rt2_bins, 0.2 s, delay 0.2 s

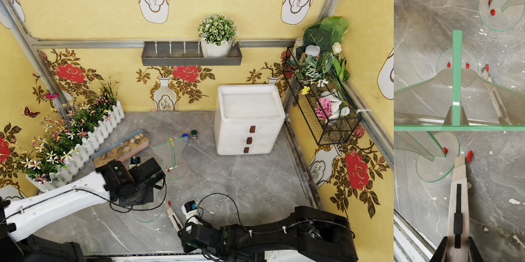R 107 -33 45, 40 56 -73, 42 -82 -40, 25. L 194 107 160, 30 4 -95, 11 -99 -1, 5. Camera -138 -71 894, 64 -2 -76, -2 -100 1

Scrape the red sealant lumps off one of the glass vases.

0 123 129 130 132 127 132 255 128 128 128 128 128 128 255
